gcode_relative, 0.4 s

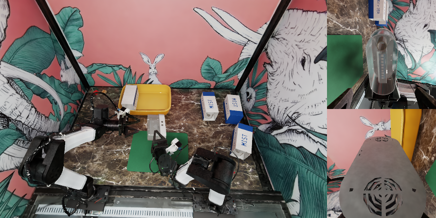R 260 -2 162, 93 36 -1, -7 16 -98, 61. L 300 100 181, 16 -97 -21, 7 -20 98, 94. Camera -106 -73 878, 60 5 -80, 8 -100 0

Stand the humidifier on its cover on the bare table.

T1 G91 G1 X-0.1 Y0.0 Z0.0 A0.1 B0.0 C0.1 S20.1
T2 G91 G1 X-0.6 Y0.1 Z-0.9 A0.1 B0.2 C-0.1 S94.8
